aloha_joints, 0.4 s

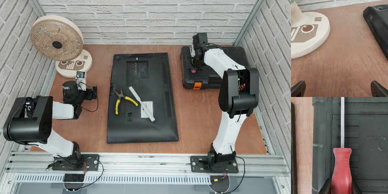R joints 8 114 90 -38 5 7, 488 -253 92, 47 -2 -88, -1 -100 2, 23. L joints 3 90 22 40 4 8, 379 313 57, 88 -1 -48, -7 -99 -11, 89. Camera -136 -18 824, 50 2 -86, 2 -100 -1
[0.058, 1.574, 0.377, 0.699, 0.061, 0.146, 1.00, 0.140, 1.988, 1.567, -0.656, 0.090, 0.116, 0.26]

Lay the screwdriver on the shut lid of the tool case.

[0.058, 1.574, 0.377, 0.699, 0.061, 0.146, 1.00, 0.144, 1.989, 1.568, -0.639, 0.075, 0.121, 0.00]
